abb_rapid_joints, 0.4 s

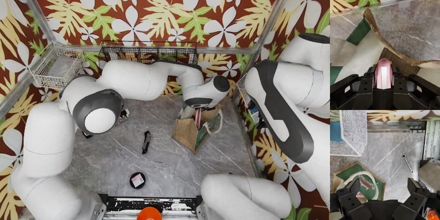R joints -7 -53 -10 -150 -9 99 33, 270 -411 381, 4 -2 -100, -100 0 -4, 85. L joints -34 34 -25 -93 44 127 -116, 468 -254 191, 39 4 -92, -14 -99 -10, 23. Camera -114 -61 887, 63 0 -77, 2 -100 1
T_ROB_R: MoveAbsJ [-6.9,-53.4,-10.5,-149.8,-8.8,99.3,32.8], vmax, fine, tool0;
T_ROB_R: g_MoveTo 84.9;
T_ROB_L: MoveAbsJ [-34.4,33.5,-24.9,-92.8,43.8,127.4,-116.5], vmax, fine, tool0;
T_ROB_L: g_MoveTo 23.3;

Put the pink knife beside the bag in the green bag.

T_ROB_L: MoveAbsJ [-35.7,36.1,-23.1,-93.4,46.2,130.2,-119.0], vmax, fine, tool0;
T_ROB_L: g_MoveTo 0.0;
